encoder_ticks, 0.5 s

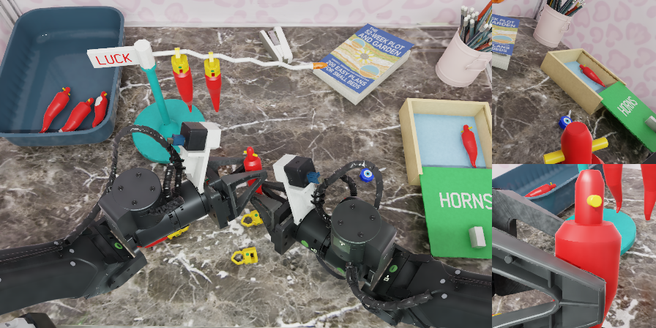R joints 50 76 19 45 2 11, 241 -15 147, 63 74 -23, 71 -67 -20, 20. L joints -44 82 24 53 14 -25, 263 -3 180, 53 -84 -10, -73 -51 46, 40. Camera -2 3 716, 46 1 -89, 1 -100 0
2621,2916,2260,2555,2070,2178,20,1547,2983,2317,2653,2209,1759,40

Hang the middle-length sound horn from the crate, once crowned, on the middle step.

2621,2916,2260,2555,2070,2178,33,1547,2983,2318,2652,2206,1760,0
